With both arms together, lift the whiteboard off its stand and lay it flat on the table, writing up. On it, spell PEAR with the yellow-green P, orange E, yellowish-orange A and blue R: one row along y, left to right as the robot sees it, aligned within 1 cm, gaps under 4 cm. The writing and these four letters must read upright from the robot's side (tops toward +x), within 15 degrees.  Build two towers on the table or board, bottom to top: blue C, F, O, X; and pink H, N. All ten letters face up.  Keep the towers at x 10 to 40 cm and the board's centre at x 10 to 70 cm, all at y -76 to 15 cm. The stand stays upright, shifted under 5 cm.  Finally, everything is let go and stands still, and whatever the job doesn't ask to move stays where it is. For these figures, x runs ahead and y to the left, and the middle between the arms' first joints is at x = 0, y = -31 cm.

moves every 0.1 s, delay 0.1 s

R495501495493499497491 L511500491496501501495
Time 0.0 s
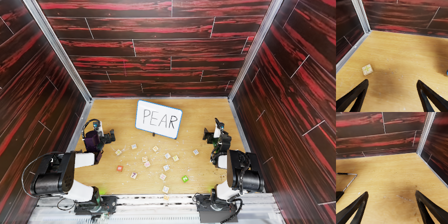C552 R569700368501530595600506497094 L398706370489545588599497514094

R490502490487498494491 L521501482493502502495
R488501488484497492486 L530500473490502503487
R489500490485497492491 L531503468487501504490
R493507490483497492495 L528509465484499504495
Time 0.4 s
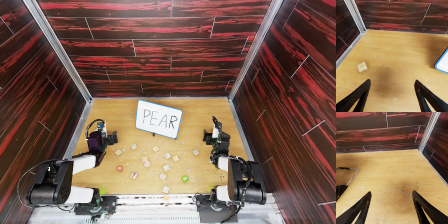C552 R566699366500540592600501499078 L409703364493549587600500508080

R495510491485498494500 L516513471485498503500
R495507491486498494491 L514513471485497504490
R493503491488497493491 L516510471485497504490
R492499492488497493495 L525505469486499504495
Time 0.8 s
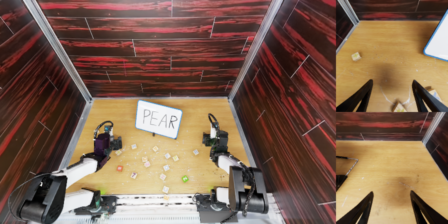C552 R564704362500554584600497502069 L417707355493561579600505505071

R494496494491497494500 L517499478490498503500
R495497494490497494490 L515500477490497503490
R494499492489497494490 L517501475489497504490
R492498491488496493495 L524500471488499504495
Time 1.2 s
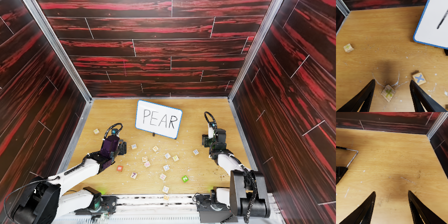C552 R561705360500564577600492506060 L427708347494569572600508500062

R494496493491497494500 L517498478491498503500
R495496492491496495491 L514499477490496504490
R494497491490496495491 L516501474489497504490
R492496491488495494495 L523502470487499505494
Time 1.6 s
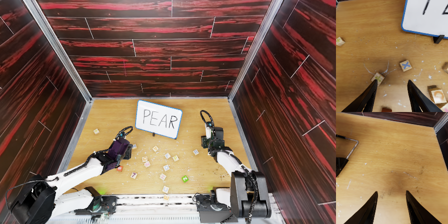C552 R559707357500572569599489511052 L436708340496576565599510495053

R493495494491496495500 L515502476490498504500
R494497493490496495494 L513503476489497505493
R494502490488495495494 L515503474489498505493
R492503489486494495500 L522502471488499505500
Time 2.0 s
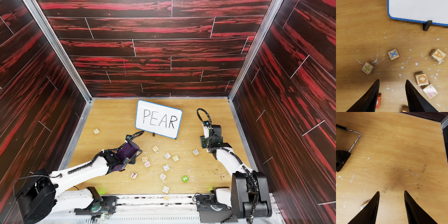C552 R557706355500579562598487516046 L445709332496583556599511491046

R494502491489495496500 L516501476490499504500
R494502490488495496500 L514502475489498504500
R493502489487495495500 L518503472488500504500
R491502489486494495500 L525503468486501504500
